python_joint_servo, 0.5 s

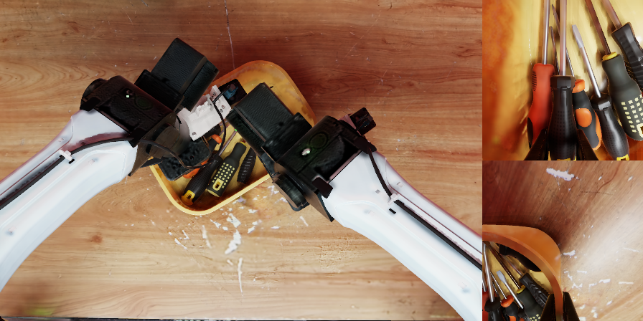R joints 46 105 75 -51 5 102, 275 -62 59, 18 2 -98, -83 -53 -16, 5. L joints -34 108 74 -48 3 22, 306 90 43, 9 -12 -99, -83 -55 -1, 26. Camera 159 4 757, 17 0 -99, 1 -100 0
right.servo_j([0.805, 1.841, 1.306, -0.891, 0.094, 1.777])
right.gripper.move(0.005)
left.servo_j([-0.590, 1.882, 1.300, -0.835, 0.053, 0.380])
left.gripper.move(0.026)

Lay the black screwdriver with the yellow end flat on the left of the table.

right.servo_j([0.802, 1.842, 1.303, -0.902, 0.096, 1.777])
right.gripper.move(0.000)
left.servo_j([-0.576, 1.717, 1.322, -0.905, 0.115, 0.385])
left.gripper.move(0.000)
